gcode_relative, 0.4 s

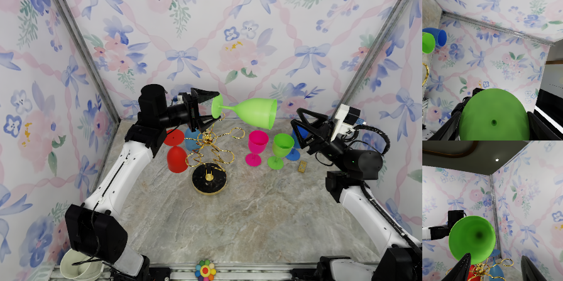R 326 -171 455, 51 75 43, 86 -49 -15, 59. L 393 57 437, 37 -93 -4, 24 6 97, 74. Camera -110 62 902, 62 1 -78, 1 -100 -1

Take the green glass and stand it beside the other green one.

T1 G91 G1 X7.8 Y14.8 Z2.7 A-0.1 B-0.9 C0.0 S59.9
T2 G91 G1 X0.0 Y-0.4 Z-0.1 A0.0 B0.0 C0.0 S63.9
